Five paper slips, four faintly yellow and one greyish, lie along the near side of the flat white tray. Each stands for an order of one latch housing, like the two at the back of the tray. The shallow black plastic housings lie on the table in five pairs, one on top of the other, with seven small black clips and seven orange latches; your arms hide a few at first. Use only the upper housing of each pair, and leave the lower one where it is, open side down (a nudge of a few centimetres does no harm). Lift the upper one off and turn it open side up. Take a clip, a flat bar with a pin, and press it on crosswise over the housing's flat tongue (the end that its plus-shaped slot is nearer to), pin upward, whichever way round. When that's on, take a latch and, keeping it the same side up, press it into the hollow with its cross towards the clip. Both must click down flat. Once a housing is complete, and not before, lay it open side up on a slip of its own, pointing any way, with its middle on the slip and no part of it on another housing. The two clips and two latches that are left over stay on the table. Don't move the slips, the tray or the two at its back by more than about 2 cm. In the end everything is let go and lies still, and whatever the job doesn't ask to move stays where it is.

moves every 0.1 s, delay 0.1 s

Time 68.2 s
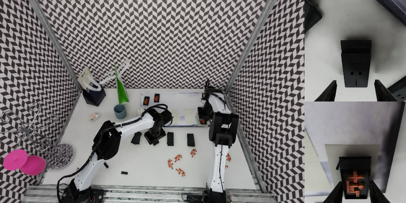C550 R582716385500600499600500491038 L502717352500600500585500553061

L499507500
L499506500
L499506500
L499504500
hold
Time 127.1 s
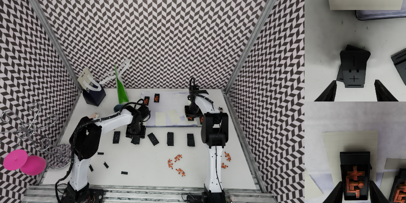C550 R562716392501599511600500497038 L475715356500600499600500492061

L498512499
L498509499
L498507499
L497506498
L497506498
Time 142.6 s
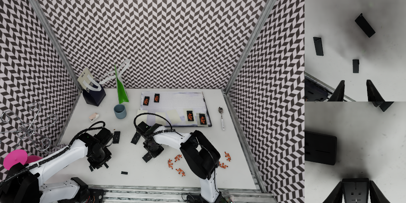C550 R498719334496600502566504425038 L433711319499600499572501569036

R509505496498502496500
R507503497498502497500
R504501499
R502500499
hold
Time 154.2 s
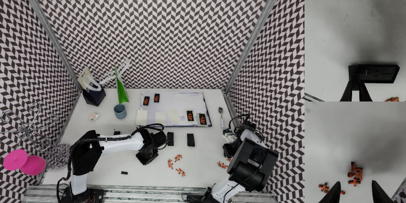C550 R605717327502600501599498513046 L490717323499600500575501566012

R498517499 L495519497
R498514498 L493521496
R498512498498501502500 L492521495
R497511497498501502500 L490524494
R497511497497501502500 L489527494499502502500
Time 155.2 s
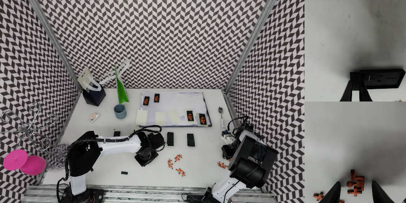C550 R605721327500600499599500512046 L490719323504600502575496565012

L486537492497502506500
L486537492496502506500
L486536492496502506500
L486536492496502506500
L486537492496502507500
L486537492497502507500
L486536492497502507500
L486536492496502507500
L488527493496502507507
L490518495496502507500
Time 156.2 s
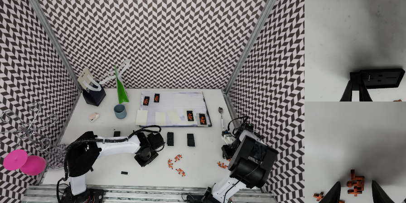C550 R605721327500600499599500512046 L490719323505600503575495565012

L493508496496502507500
L495499497497502506500
R499500500500500500495 L495500497497502505521
R499500499499500500495 L496500498498502503521
R499500499499500500494 L495500497499502502513
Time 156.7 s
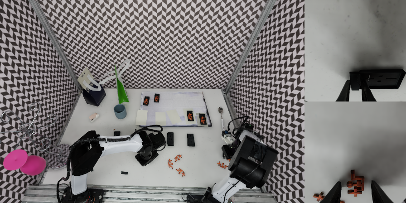C550 R605721327500600499599500512043 L490719323501600501576499565025

R500500499499500500494 L495501497
R501500499499500500494 L495501498
R501500499499500500494 L495501498
R501500499499500500494 L495501498
R500500499500500500494 L496501498
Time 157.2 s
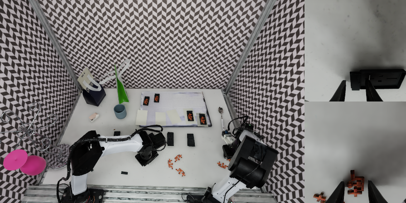C550 R605721327500600500599500512033 L490719323501600500576499565032

R500500499500500500494 L496501498
R500500499500500500494 L497501499
R500500499500500500494 L497501499
R500500499500500500494
R500500500500500500495
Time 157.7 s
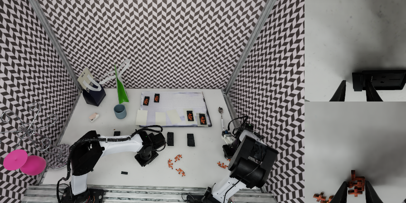C550 R605721327500600500599500512025 L489719323500600500577500564032

R500500500500500500495
R500496500500500500507 L501495501
R500492500 L501491501
R500481500 L501480501
R500469500 L502469501
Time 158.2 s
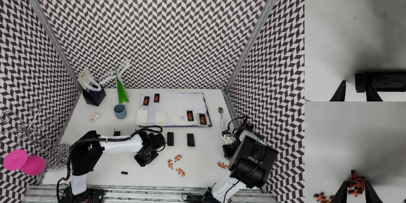C550 R605721327500600499599500512025 L488720322498600499577502564032

R497458502 L503458504501501498500
R494452503502502498500 L502453505501502497500
R482458501502505498500 L495459507501508497500
R471468500501508499500 L488469508501513498500
R461481499500511499500 L483481509500517499533
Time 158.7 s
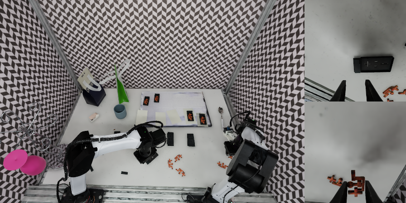C550 R602710327500600499600500509025 L488709323499600499580502560032

R457489498500514499500 L482488512500519499533
R460494496500515499500 L484493511500519499518
R461494497501516499500 L484495510500519499500
R462494500502517498500 L486494510501519498500
R459494500503518498500 L486494511501519497500
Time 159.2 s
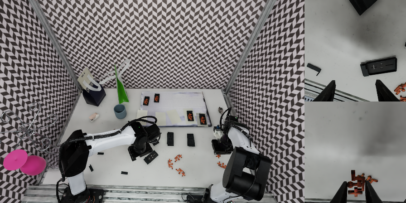C550 R585709327499600497600501498025 L481707326497600498591504542065

R471493501503515498500 L491493509502514497500
R471494501503516498500 L492493510502514497500
R468494503503517498500 L492494511502515496500
R460495502503517498500 L488495513502517496500
R470494502504514499500 L492494512502513496500
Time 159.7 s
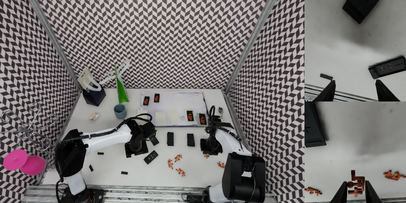C550 R569709327500600496599500484025 L476707328496600497597505523065

R472494503504516499500 L494493512503514496500
R469495503505517499500 L494494512503515496500
R460495504505517499500 L490494513503517496500
R469495505505514499500 L492494513503513496500
R470496506504516499500 L493494513503514496500
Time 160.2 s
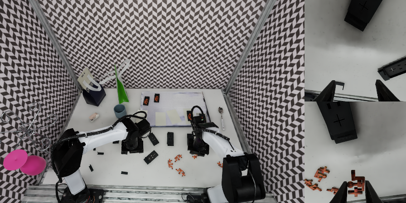C550 R554710327500600496596499472025 L471707331495600496600505506065

R467496507504517499500 L493494513503515496500
R459497508504517499500 L490495514503517496500
R468495510505513500500 L493494513503513496500
R468494512506515500500 L494494513504514496500
R465494512506516500500 L493494514504515495500
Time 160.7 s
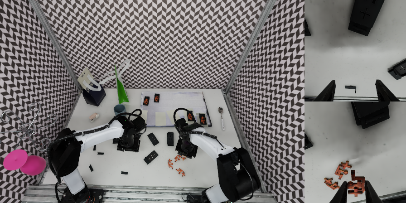C550 R541711326501600495591497459025 L466708334495600496599504489065

R456494512505517500500 L490495515503517496500
R466494511505513500500 L493494514504513496500
R467494511505515500500 L494495514504514496500
R464494510505516500500 L493495513504515496500
R456495510505517500500 L490495515504517496500
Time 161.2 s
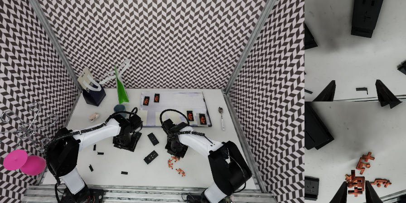C550 R527711327501600496584497446025 L462708336496600496596503471065

R465495508504513500500 L493494514504513496500
R467495509504514501500 L492494515504515496500
R466494509504515501500 L491495515504516496500
R462494509504514501500 L489495516504517496500
R471495506504510500500 L494495513504513496500
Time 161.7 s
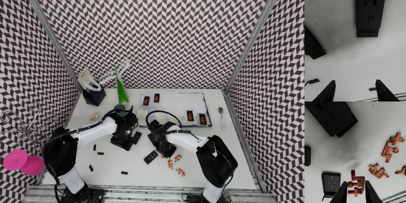C550 R513712329501600497576497435025 L457708340496600495589502455065

R477495505503510500500 L494494514504514496500
R481494505503509500500 L493495514504515496500
R479494506503508500500 L491495515504515496500
R482494504503506500500 L493495514505513496500
R488495504502505499500 L495494513505512496500
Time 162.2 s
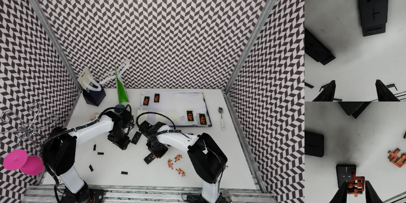C550 R503713329500600498569498428025 L452709342496600495580500440065

R492494504502504499500 L495494513505511497500
R493494504502503499500 L495494514505511497500
R493494503502503499500 L494495514505510497500
R494494503502502499500 L496495513505509497500
R496494503 L496495512505508497500
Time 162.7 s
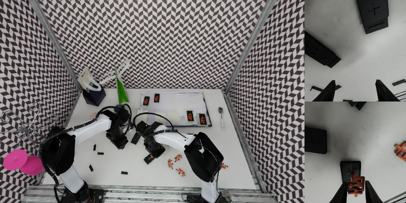C550 R500713330500600497566498425025 L450709344496600495571499430065

R497494503 L497495512505508497500
R498494503 L498495511505505497500
R498494503 L500494510505503497500
R498494504 L501494509505501497500
R498495503 L501494509505500497500
